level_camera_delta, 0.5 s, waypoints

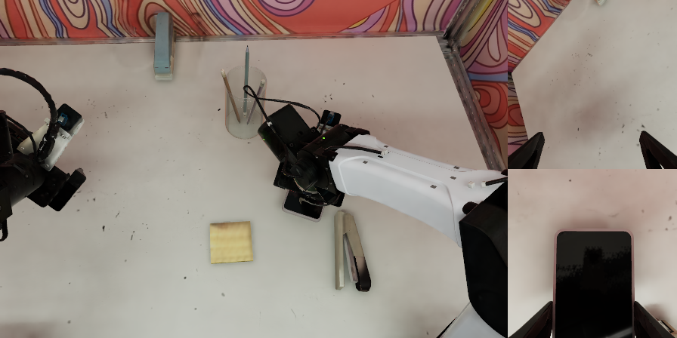R 134 674 334, 16 91 37, 94 -3 -34, 73. L -311 593 330, -1 71 70, 78 45 -45, 91. Camera 723, 3 88 47, 100 -4 0

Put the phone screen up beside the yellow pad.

R327469402510466501459 L500500500500500500501
